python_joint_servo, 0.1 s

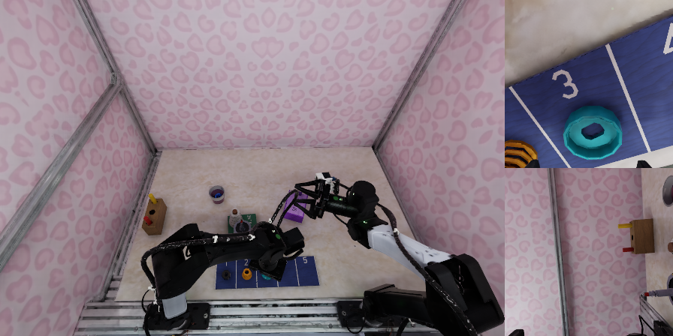R joints 15 74 33 38 -55 90, 293 -82 258, 34 94 -4, -7 -2 -100, 79. L joints -66 103 67 -55 0 -43, 125 18 51, -1 1 -100, -39 -92 -1, 61. Camera -115 61 884, 64 0 -77, -1 -100 -1
right.servo_j([0.258, 1.287, 0.575, 0.659, -0.962, 1.578])
right.gripper.move(0.079)
left.servo_j([-1.156, 1.795, 1.177, -0.956, 0.002, -0.748])
left.gripper.move(0.061)

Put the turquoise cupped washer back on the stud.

right.gripper.move(0.080)
left.servo_j([-1.155, 1.816, 1.152, -0.898, 0.000, -0.790])
